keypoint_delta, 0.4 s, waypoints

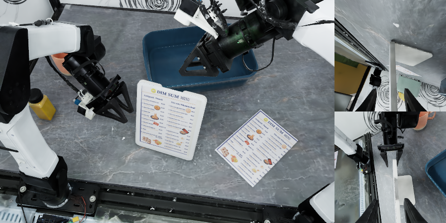R 43 423 372, -75 66 0, 32 37 87, 40. L -110 601 365, 62 67 -41, 28 30 91, 40. Camera 708, 0 85 53, 100 0 0

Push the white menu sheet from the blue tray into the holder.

R501496500497497500498497510 L491503500488511497483506491
